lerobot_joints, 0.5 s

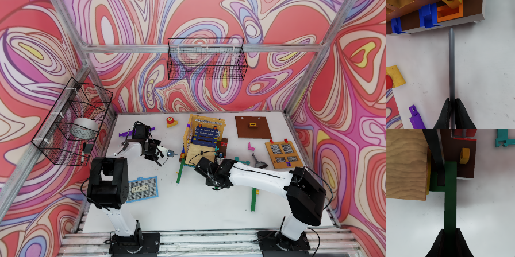R joints 57 100 69 -49 21 64, 241 -49 85, 38 -6 -92, -17 -99 -1, 14. L joints -3 103 63 -24 20 102, 408 228 71, 41 -36 -84, -84 21 -50, 5. Camera -119 63 905, 63 -1 -77, -2 -100 -1
{"right_j1.pos": 56.9, "right_j2.pos": 100.2, "right_j3.pos": 68.5, "right_j4.pos": -48.9, "right_j5.pos": 20.6, "right_j6.pos": 64.1, "right_grip.pos": 15, "left_j1.pos": -3.3, "left_j2.pos": 102.5, "left_j3.pos": 63.1, "left_j4.pos": -23.6, "left_j5.pos": 20.0, "left_j6.pos": 101.6, "left_grip.pos": 6}

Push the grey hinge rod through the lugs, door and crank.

{"right_j1.pos": 55.3, "right_j2.pos": 100.7, "right_j3.pos": 68.8, "right_j4.pos": -48.2, "right_j5.pos": 20.5, "right_j6.pos": 62.9, "right_grip.pos": 0, "left_j1.pos": -3.3, "left_j2.pos": 102.5, "left_j3.pos": 63.1, "left_j4.pos": -23.6, "left_j5.pos": 20.0, "left_j6.pos": 101.6, "left_grip.pos": 0}
